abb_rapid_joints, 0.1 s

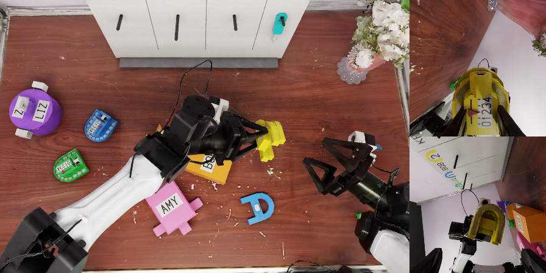R joints -20 79 13 61 -73 102, 292 -248 166, 63 77 -3, -24 16 -96, 89. L joints -41 111 74 9 38 -96, 327 -121 166, 11 -92 -38, 46 -29 84, 34. Camera 159 2 859, 24 -1 -97, -2 -100 1
T_ROB_R: MoveAbsJ [-20.0,79.0,13.5,61.1,-72.9,102.2], vmax, fine, tool0;
T_ROB_R: g_MoveTo 89.3;
T_ROB_L: MoveAbsJ [-41.4,110.6,73.7,8.5,37.7,-95.7], vmax, fine, tool0;
T_ROB_L: g_MoveTo 33.5;

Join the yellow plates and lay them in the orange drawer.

T_ROB_R: MoveAbsJ [-20.7,79.5,12.8,61.4,-74.0,101.9], vmax, fine, tool0;
T_ROB_R: g_MoveTo 90.4;
T_ROB_L: MoveAbsJ [-42.1,102.3,83.0,-30.7,17.3,-101.1], vmax, fine, tool0;
T_ROB_L: g_MoveTo 0.0;
